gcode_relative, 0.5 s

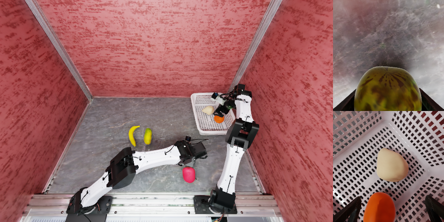R 545 -430 99, 40 29 -87, 78 -60 16, 90. L 220 -167 37, 32 -10 -94, -28 -96 1, 75. Camera -51 -62 800, 63 0 -77, 0 -100 1

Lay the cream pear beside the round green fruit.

T1 G91 G1 X4.8 Y4.5 Z-5.3 A0.0 B0.0 C0.0 S90.8
T2 G91 G1 X-1.2 Y0.3 Z4.1 A-0.2 B-0.1 C0.1 S90.8
